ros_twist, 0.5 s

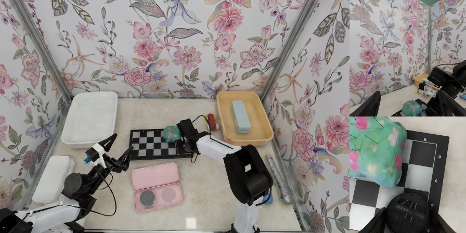R 395 -110 51, 48 11 -87, 22 -97 0, 60. L 266 132 276, 73 -57 37, -61 -79 1, 82. Camera -128 -48 898, 64 -1 -77, 0 -100 1

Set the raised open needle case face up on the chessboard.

right_twist: {linear: {x: -0.001, y: -0.001, z: -0.001}, angular: {x: 0.00, y: 0.00, z: 0.00}}
right_gripper: {position: 0.048}
left_twist: {linear: {x: 0.000, y: 0.000, z: -0.001}, angular: {x: 0.00, y: 0.00, z: 0.00}}
left_gripper: {position: 0.082}
